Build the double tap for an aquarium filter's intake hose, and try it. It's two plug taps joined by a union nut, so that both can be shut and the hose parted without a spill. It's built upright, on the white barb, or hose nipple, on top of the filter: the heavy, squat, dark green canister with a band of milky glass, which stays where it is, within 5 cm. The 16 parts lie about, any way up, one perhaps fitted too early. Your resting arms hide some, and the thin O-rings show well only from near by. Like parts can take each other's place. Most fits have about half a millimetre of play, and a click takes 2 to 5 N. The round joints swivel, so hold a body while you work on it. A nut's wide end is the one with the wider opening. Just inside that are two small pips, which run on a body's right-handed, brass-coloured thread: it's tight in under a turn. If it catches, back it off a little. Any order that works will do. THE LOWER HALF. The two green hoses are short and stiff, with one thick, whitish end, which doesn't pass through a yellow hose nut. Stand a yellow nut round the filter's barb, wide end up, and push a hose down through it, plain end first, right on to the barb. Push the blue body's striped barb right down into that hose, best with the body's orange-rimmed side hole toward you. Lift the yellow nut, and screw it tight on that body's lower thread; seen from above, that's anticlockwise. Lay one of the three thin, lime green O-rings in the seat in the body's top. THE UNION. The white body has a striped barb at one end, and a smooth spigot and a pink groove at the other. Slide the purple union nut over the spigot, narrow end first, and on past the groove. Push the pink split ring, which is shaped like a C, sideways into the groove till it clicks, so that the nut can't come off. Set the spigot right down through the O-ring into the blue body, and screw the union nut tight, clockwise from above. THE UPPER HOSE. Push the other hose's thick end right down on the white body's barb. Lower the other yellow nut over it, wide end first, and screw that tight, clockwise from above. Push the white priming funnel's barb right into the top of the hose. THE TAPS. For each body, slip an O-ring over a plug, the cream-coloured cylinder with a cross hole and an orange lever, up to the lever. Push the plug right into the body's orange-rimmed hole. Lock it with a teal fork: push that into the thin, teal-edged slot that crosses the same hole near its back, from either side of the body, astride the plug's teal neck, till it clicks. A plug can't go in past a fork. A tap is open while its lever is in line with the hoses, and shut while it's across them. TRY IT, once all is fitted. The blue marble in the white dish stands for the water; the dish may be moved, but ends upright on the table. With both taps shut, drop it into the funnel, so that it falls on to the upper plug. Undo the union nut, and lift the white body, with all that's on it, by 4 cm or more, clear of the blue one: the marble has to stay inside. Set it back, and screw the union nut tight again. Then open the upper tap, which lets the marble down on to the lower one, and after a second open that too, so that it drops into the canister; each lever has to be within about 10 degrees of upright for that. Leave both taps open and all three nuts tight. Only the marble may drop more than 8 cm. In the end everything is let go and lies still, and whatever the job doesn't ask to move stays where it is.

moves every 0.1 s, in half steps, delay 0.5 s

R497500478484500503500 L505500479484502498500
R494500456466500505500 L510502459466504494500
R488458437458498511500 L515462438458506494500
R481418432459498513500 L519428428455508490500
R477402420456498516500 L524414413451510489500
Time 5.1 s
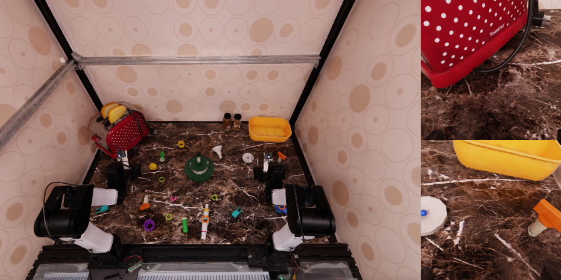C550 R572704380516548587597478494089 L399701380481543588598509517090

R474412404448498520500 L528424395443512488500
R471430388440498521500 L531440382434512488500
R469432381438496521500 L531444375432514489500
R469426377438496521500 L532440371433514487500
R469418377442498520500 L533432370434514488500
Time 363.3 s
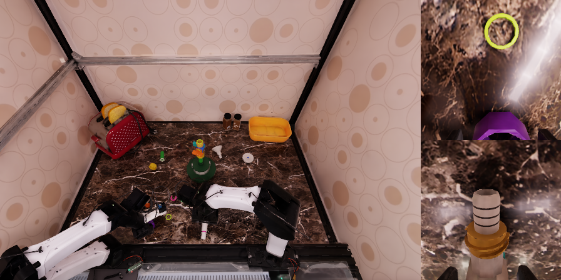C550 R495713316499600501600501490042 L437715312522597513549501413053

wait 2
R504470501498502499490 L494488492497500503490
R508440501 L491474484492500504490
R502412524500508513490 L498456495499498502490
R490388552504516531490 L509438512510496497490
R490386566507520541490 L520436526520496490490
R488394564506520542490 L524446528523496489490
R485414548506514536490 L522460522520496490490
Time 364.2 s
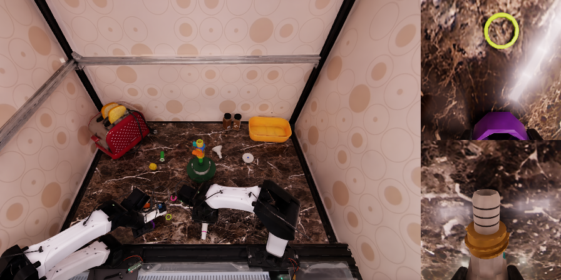C550 R496712316500600500600500490031 L437715311522597512549500413040

R484418545505514535490 L526460524523498489490
R483412549506516538490 L529452531528498486490
R480410550508514539490 L532450535529498485490
R481402555511516542490 L537444538532496481490
R480400557513516543490 L541440540535496478490
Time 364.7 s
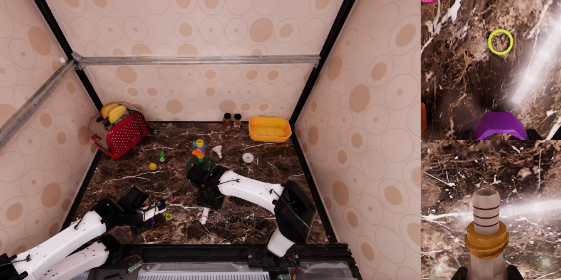C550 R498697327486599504596514477031 L438707312524595518549504413040

R479404554511516540490 L541438540535498478490
R478398558513518543490 L542434542538498477490
R476394562514518545490 L546430544540498476490
R480396559515518543490 L545430541540498476490
R481388566516520546490 L553420544546498472490
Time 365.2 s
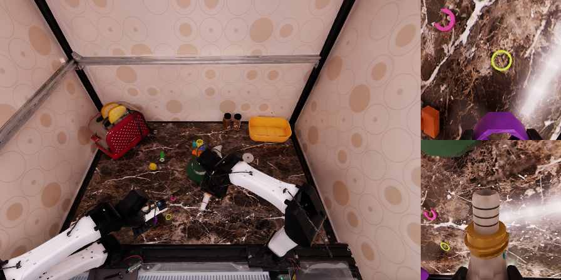C550 R499687337473596509590529466031 L442703314529591529547512413040

R482378570517522548490 L556412547549498468490
R487384567519520543490 L562404547554500466490
R492394561519518536490 L562402547557500465490
R487418536516510527490 L563402545557502463490
R485436520514504522490 L561400545557502463490
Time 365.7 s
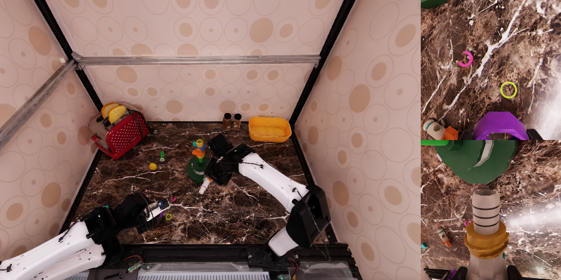C550 R499676348459590517578544456031 L449695318539581544546524415040

R482446510510500518490 L559394542558502461490
R482448509510500518490 L560386540559502459490
R482448509511500517490 L560384536559504459490
R482448509511500517490 L561386532557504458490
R485452507512500515490 L556388528556504460490
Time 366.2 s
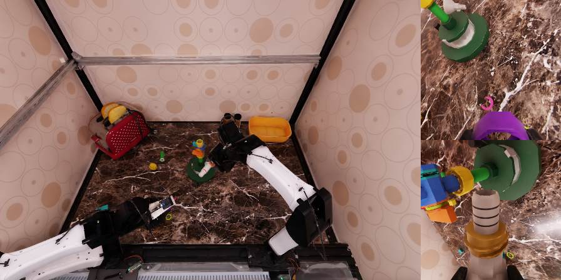C550 R501666359450582528565556450031 L460683324554557563547542422040

R490464505509500512490 L548388525554502460490
R495478502506500506490 L542390525552502459490
R497492501 L538392520550504460490
L533398516545504463490
R502504501 L530400512542506464490
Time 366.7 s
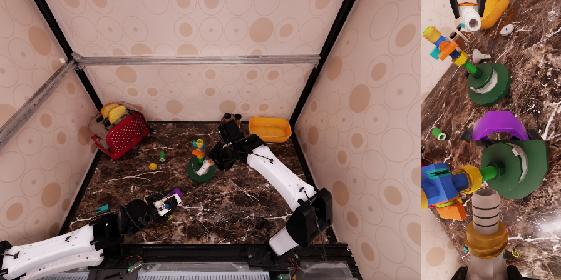C550 R499663359447580529563560450031 L470672328563531571550554432040

R502504501 L526410511539506467490
R502504501 L521414512537506468490
R501504498 L521432514528504474490
R502504501 L517444517522504478490
R502504501 L515450518517502481490
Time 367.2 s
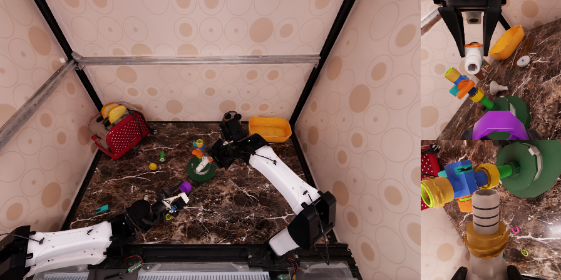C550 R498659360444576532560564453031 L479665332567507574554563444040

R502504501 L512450515515502482490
R501504498 L511446512512502483490
R501504498 L508444513512502483490
R502504501 L509448516510500484490
R502504501 L509456518509500486490
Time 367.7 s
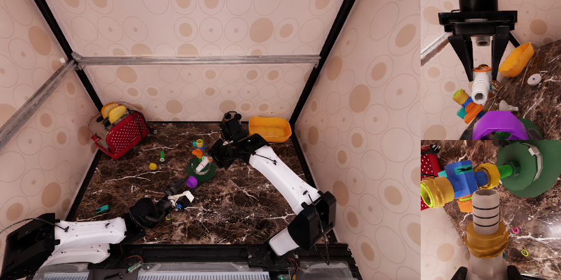C550 R498659360444576532560564453031 L484662336569495572557565450040

R502504501 L509460516508500488490
R501504498 L506456513509500486490
R501504498 L506452506509500486490
R500504500 L505450504510502484490
R502504501 L503452503510500484490
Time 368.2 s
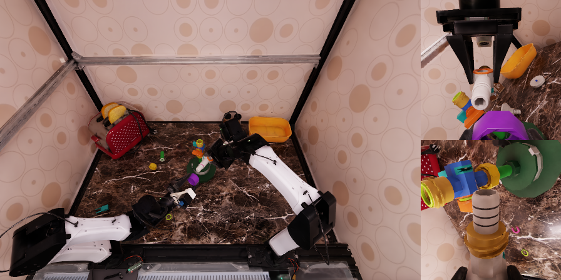C550 R498659360444576532560564453031 L485662338569493572558566451040

L503454503509502486490
R501504498 L502454505509500486490
R501504498 L501460503508500488490
L499472502505500491490
L500488500
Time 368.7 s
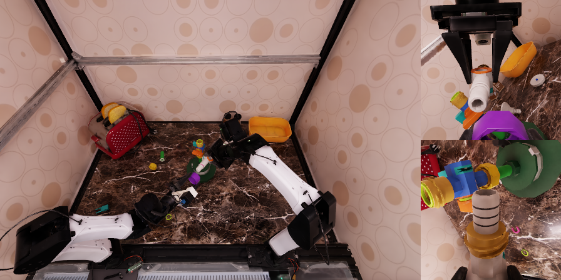C550 R498659360444576532560564453031 L486662340569494572557566451040

hold
hold
hold
hold
hold
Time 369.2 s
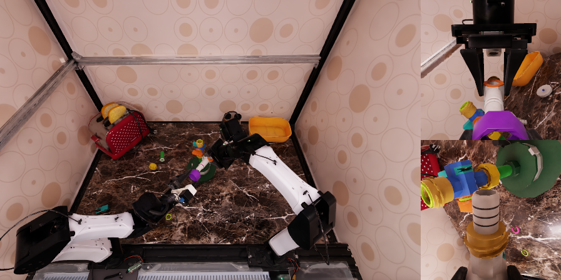C550 R498659360444576532560564453031 L487657340568487572561564454040

L500500500501504498490
L498500499503506497490
L499502502
L503508503500504500490
L505514504
L504512506
L502510505
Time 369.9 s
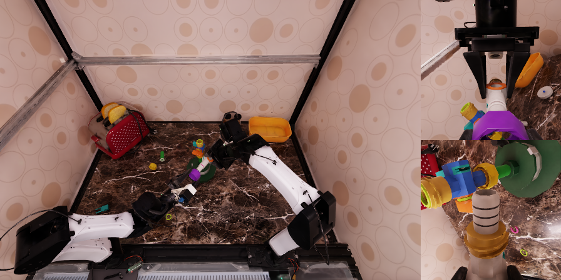C550 R498659360444577532561564453031 L486656340568486572561564454040

L502506505497498501490
L501504503
L501504503
L502506501
L502506501
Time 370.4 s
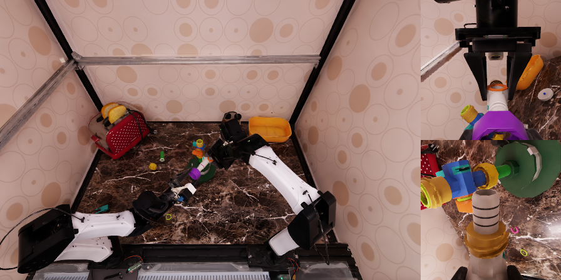C550 R498659360444577532561564453031 L487657342570486570561564453040

L502506501
L499506502
L499506502
L500504500
L500504500
hold
L501504498
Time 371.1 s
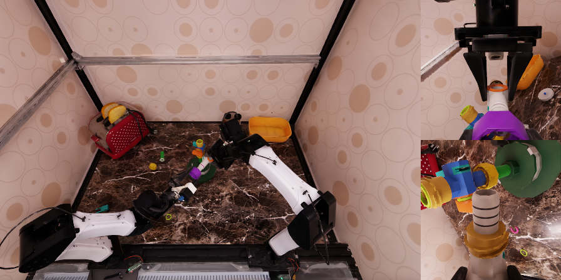C550 R498659360444577532561564453031 L487656342569485571561564453040

hold
hold
hold
hold
hold
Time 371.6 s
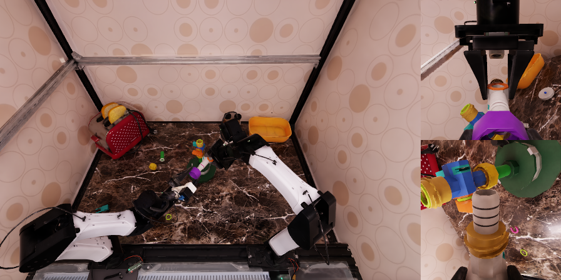C550 R498659360444577532561564453031 L487657342569486571561564453040

L502500501
L504498501501502498490
L505498504
L506498506
L506494508
L506494508
L506496508
L505496510
L503496510
L502496507
L501496504
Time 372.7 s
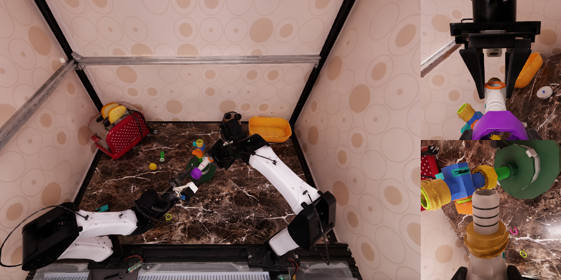C550 R499660360445577532561564453031 L488658343569487571561564453040

L501496504
L501498504
L499498502
L499498502
hold
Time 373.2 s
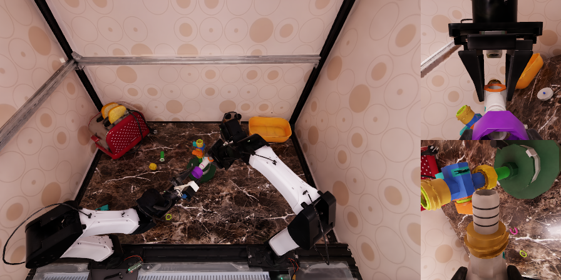C550 R499660360445577532561564453031 L489658344569486571561563453040

hold
hold
hold
L503496503
L508496507
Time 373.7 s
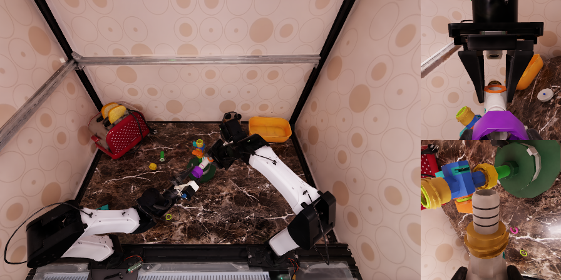C550 R498660360444577532561564453031 L489657344570486570561564453040

L514496515
L516496520
L515496522
L516496520
R495498496 L515496522
R490498492 L517496523
R486498487497492503490 L513494517
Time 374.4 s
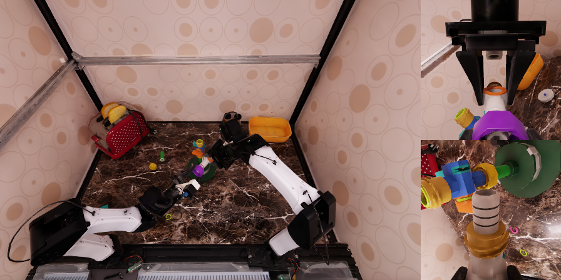C550 R498660360444577532561564453031 L490658346569486571561564453040

R481498481494490506490 L513494517
R479500476492490506490 L513494517
R479500476492488506490 L516496520
R476500471491488507490 L513496517
R473500467489486507490 L513496517
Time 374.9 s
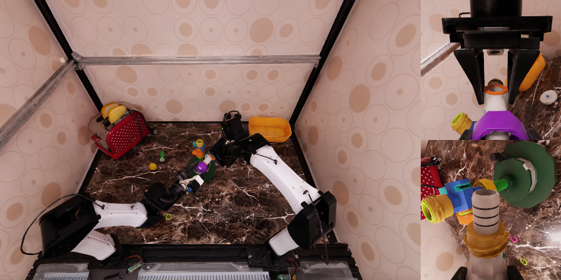C550 R501660363448577537560564452031 L493658350569486571561563453040

R470502464488484509490 L514496520
R469502462487484508490 L515496518
R472502465488484509490 L510502514
R497502490495496502490 L505504504
R506502502 L504502501
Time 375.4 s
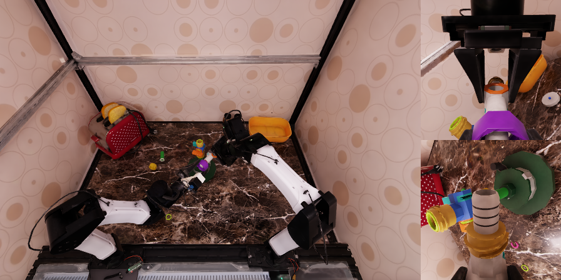C550 R503659365450577540559564451031 L494658352569485571561563453040

R506502502 L503504503
R504502501 L501502503
R503502503 L501502503
L501504503
L499502502
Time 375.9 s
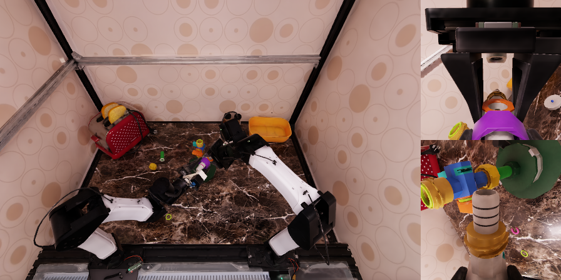C550 R498659360444576532560564453031 L495658354569485570562563453041

hold
hold
L499502502499498502514
L499502502499498502512
L500502500499498502508
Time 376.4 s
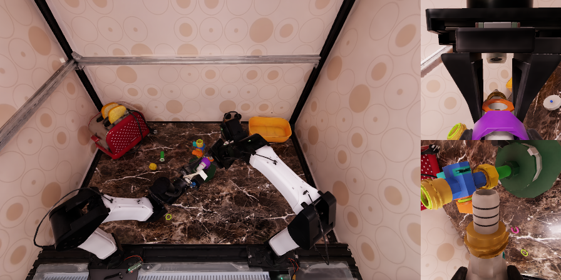C550 R499659360444576532560564452031 L496658354570485570561563453041

R506500513506504496490
R507500515506506496490
R507500515506506496490 L499498497
R505498515506506496490 L499498496
R504498512505504498490 L499498496
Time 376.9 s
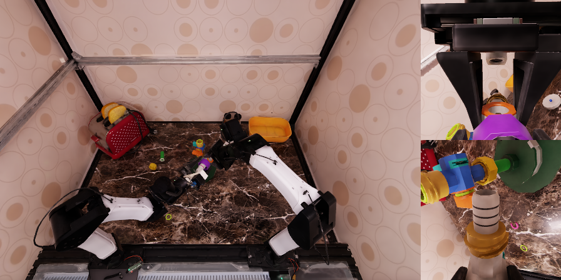C550 R498660358442576528560564452031 L496658354570486570561563452052

R501496509 L499498497
R499496508
R498496506
R497496503
hold
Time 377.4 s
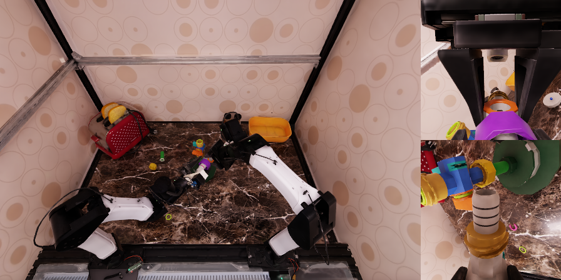C550 R499660359444577530561563452031 L496658355569487571561563452052

hold
hold
hold
hold
hold
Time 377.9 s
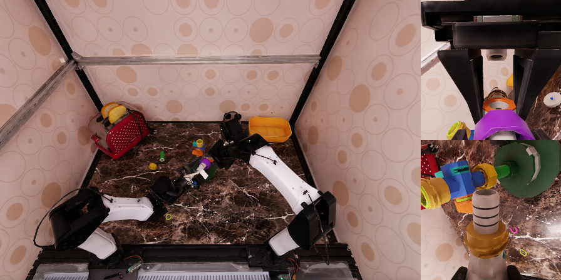C550 R499660360444577531561564452031 L496658355569487571561564453052

hold
hold
hold
hold
L489500488
